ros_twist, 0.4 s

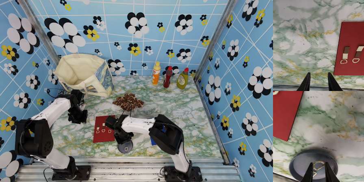R 180 24 30, 2 2 -100, 53 -85 -1, 20. L 273 296 94, -1 0 -100, 10 -100 0, 31. Camera -120 -60 886, 63 1 -77, 1 -100 -1

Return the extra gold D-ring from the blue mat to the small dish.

right_twist: {linear: {x: -0.003, y: -0.003, z: -0.001}, angular: {x: -0.03, y: -0.01, z: 0.00}}
right_gripper: {position: 0.008}
left_twist: {linear: {x: 0.000, y: 0.000, z: 0.000}, angular: {x: 0.00, y: 0.00, z: 0.00}}
left_gripper: {position: 0.032}
